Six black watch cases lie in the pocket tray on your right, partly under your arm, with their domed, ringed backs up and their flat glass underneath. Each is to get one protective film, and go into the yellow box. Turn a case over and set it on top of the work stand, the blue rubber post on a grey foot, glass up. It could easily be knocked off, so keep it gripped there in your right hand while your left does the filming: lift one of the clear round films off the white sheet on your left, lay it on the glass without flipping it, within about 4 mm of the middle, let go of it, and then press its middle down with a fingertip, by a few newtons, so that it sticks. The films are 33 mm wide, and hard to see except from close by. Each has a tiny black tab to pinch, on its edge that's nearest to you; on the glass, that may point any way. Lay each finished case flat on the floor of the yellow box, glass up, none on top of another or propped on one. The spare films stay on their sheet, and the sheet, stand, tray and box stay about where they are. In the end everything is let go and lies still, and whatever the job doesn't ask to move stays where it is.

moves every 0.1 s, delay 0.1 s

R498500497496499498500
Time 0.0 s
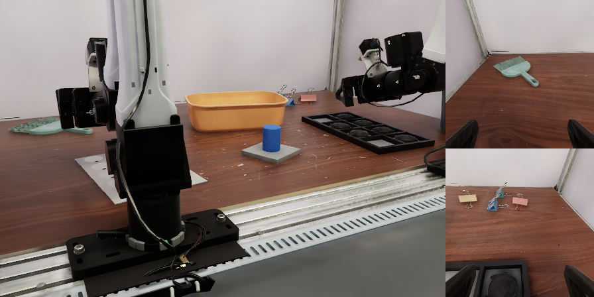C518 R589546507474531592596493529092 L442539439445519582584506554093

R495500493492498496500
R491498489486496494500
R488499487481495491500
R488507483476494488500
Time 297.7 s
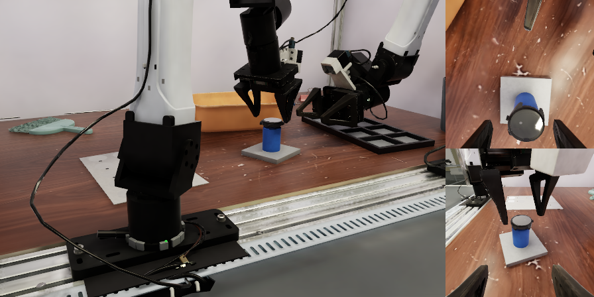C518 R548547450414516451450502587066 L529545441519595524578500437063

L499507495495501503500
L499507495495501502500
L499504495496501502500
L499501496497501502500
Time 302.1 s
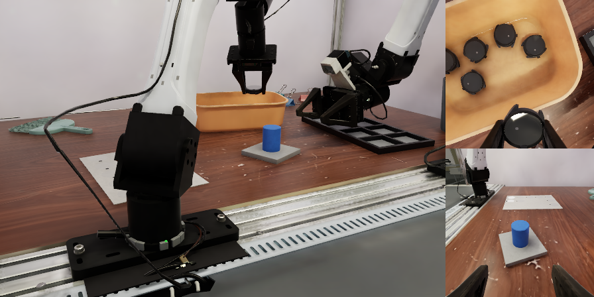C518 R548547451414517451451502587066 L522540482509592537599496486038

L487503526498482499500
L488503521498484499500
L489504511498487500500
L489504508498489500500
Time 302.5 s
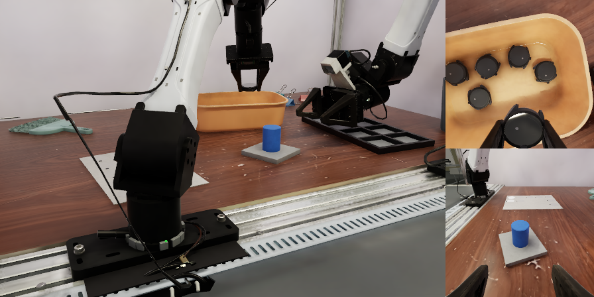C518 R548547451414517451451502587066 L521540491506592539600494500038

L490504508498490500500
L490503510499491500500
L490504509499491500500
L490504507498491500500
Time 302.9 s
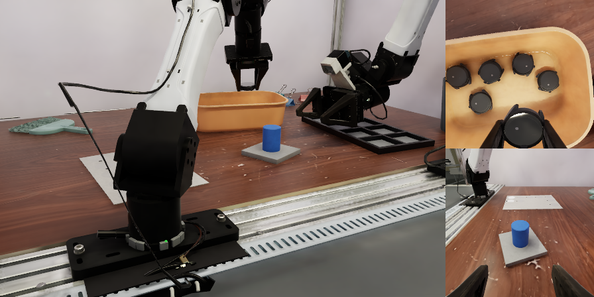C518 R548547451414517451451502587066 L520540494504592539600493506038

L491504508498492500500
L491504509499492501500
L491505504498493501500
L491505500498494501500
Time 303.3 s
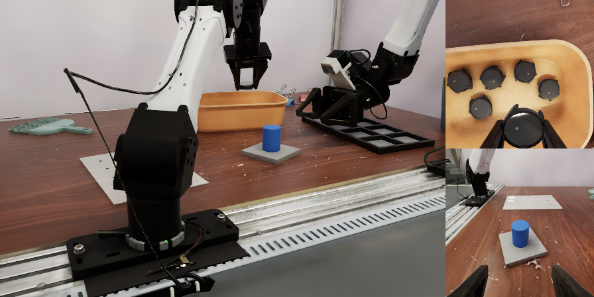C518 R548547451414517451451502587066 L519540497503592539599493511038

L491504499498495501500
L492503500499496501500
L492503501499496501500
L493503501500496501500
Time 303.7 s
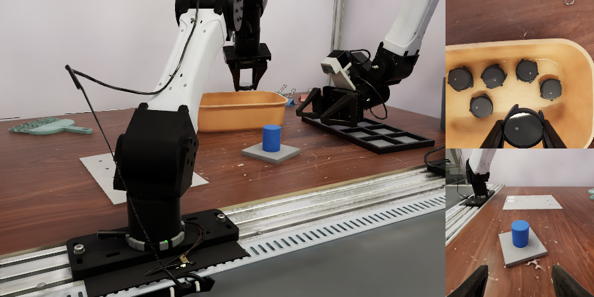C518 R548547451414517451451502587066 L519541497502593538599493513038

L494502501500497501500
L496502500
L498502500
L499503500
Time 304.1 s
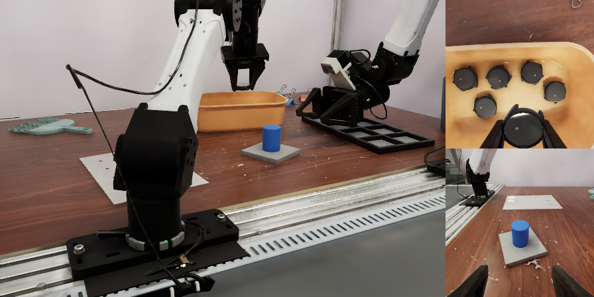C518 R548547451414517451451502587066 L517541497500593538599494515038

L500502499
L500502499
hold
L501498501
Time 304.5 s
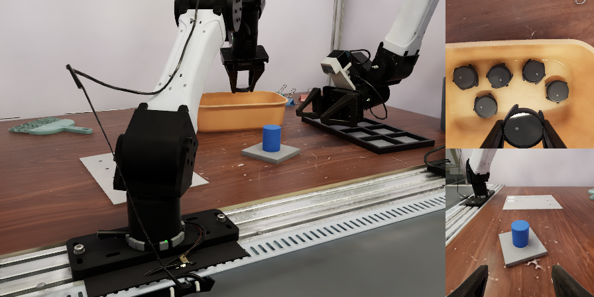C518 R548547451414517451451502587066 L517542497499593537599494516038

L501497502
L501498501
L501498501
L501498501
hold
hold
hold
L501498500
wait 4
L501509499498501500500
L501520498496501501500
L501532497493502502500
L501544496491502502500
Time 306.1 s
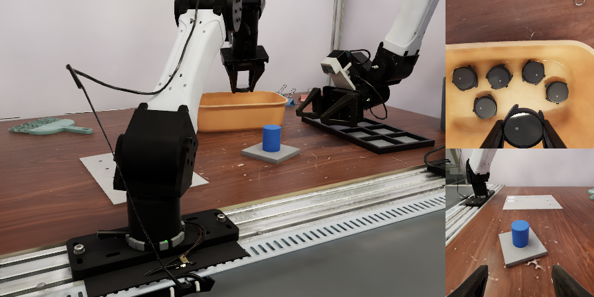C518 R548547451414517451451502587066 L517543497499593537599494516038

L501551494489502503500
L500548493490501502500
L501537494492501502500
L501528495494501501500
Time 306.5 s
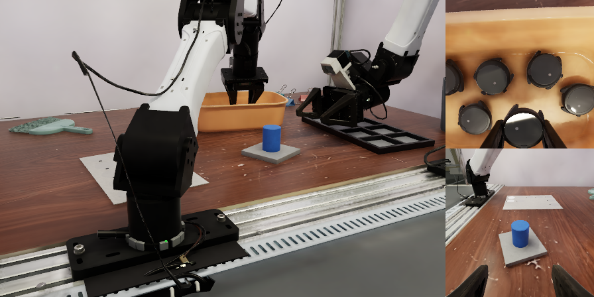C518 R548547451414517451451502587066 L517556496497596528599498516038

L501524495495501501500
L501521495495501501500
L501517495496501501500
L501515495496501501500
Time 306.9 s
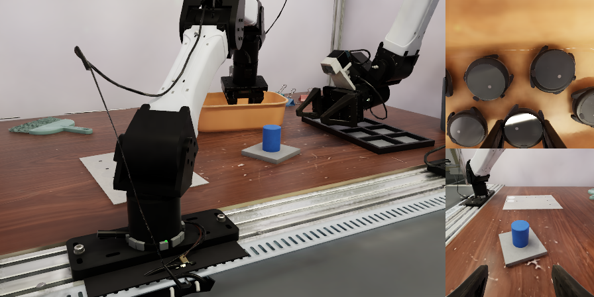C518 R548547451414517451451502587066 L517560495496597526599499516038

L501512496497501500514
L501511496497501500514
L501511496497501500510
L501511495497501500500
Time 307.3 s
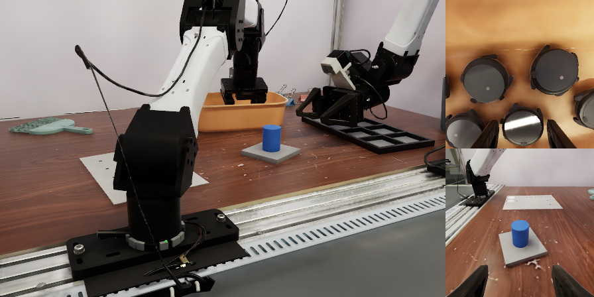C518 R548547451414517451451502587066 L517561496496597526599500516050

L501511495497501500500
L501510495497501500500
L501499498499501500500
L502489500501501499500
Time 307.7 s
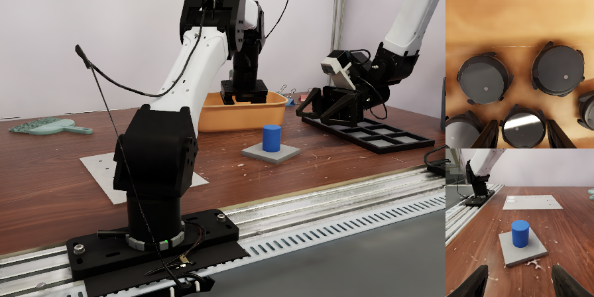C518 R548547451414517451451502587066 L517562495496597525599500516051

L502478501504501499500
L503467503506501498500
L503449504509501497500
L503430505513501496500
L503420506515500495500
L502429505514500496500
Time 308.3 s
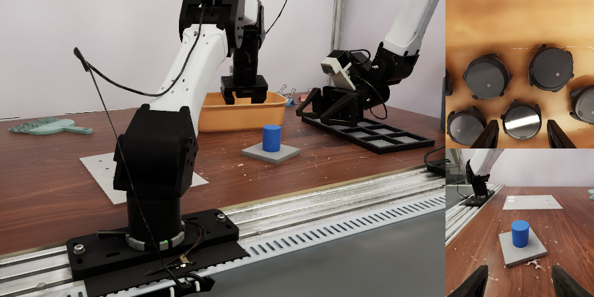C518 R548547451414517451451502587066 L517557496498596528599498515051

L502437503512500497500
L501457501508500498500
L501468500506500498500
L500470501506500498500
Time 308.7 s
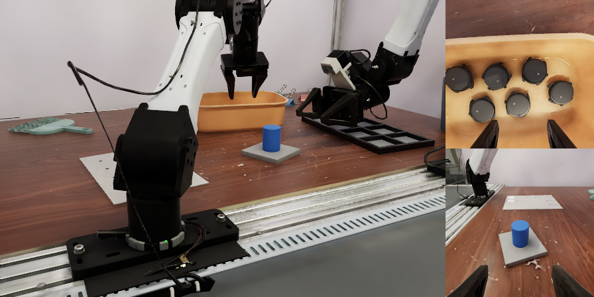C518 R548547451414517451451502587066 L517546497500594535599495514051

L501470501506500498500
L501470501506500498500
L501470501506500499500
L500472501505500499500
L500480500504500499500
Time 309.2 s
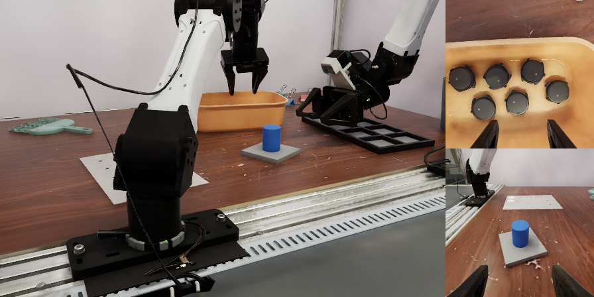C518 R548547451414517451451502587066 L517542497501593537599494514051

L500491500
hold
L500505500
L500507500
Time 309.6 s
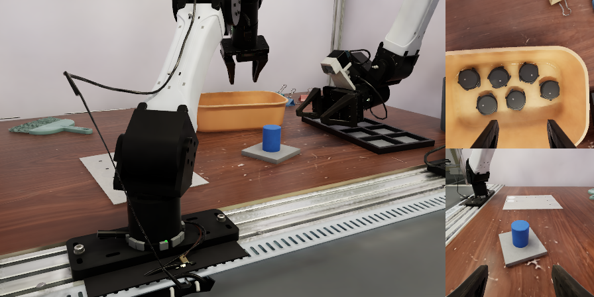C518 R548547451414517451451502587066 L517537497501591541599492514051

L500506501
L500506500
L500506501
L500506501
L500504501
L500504501
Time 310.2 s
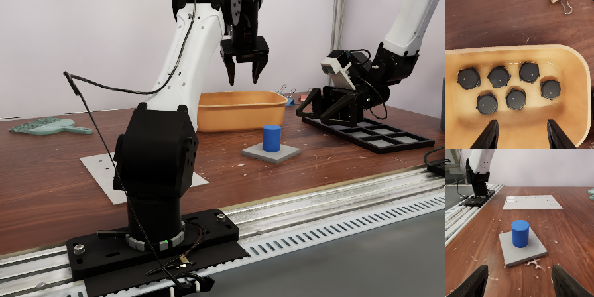C518 R548547451414517451451502587066 L517537497501591540599492514051

L500504501
L500504501
L500504501
L500504500
L500504500
L500504500
L499504500
L499504500
L500502499
L500500499
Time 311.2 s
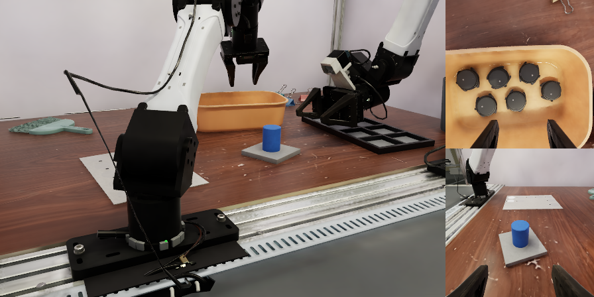C518 R548547451414517451451502587066 L518538497501592540599493514051

hold
hold
hold
hold
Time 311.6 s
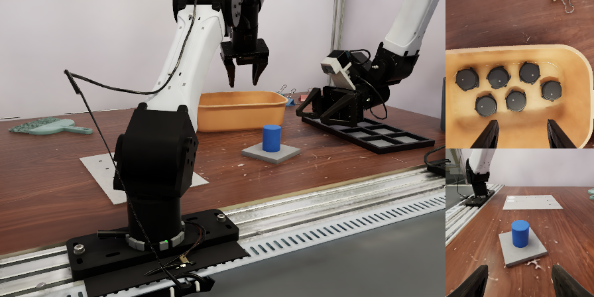C518 R548547451414517451451502587066 L518538497501592540599493514051

hold
hold
L500498500
hold
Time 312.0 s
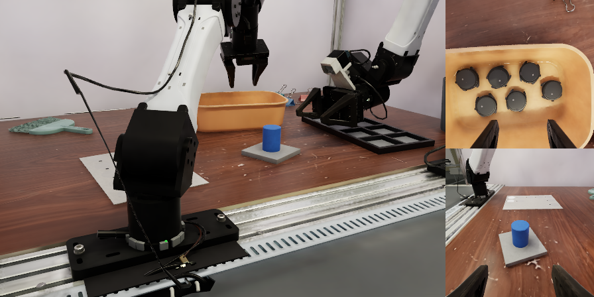C518 R548547451414517451451502587066 L517539497501592539599493514051

L500498500
L500498500
L500498500
hold
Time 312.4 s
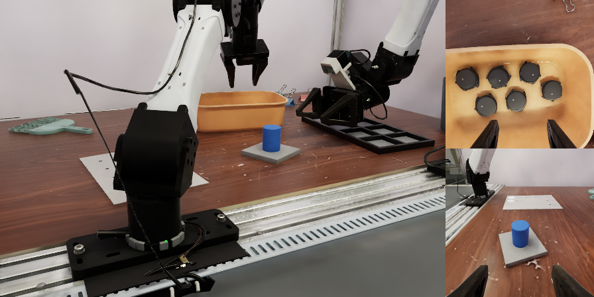C518 R548547451414517451451502587066 L517539497501592539599493514051

done
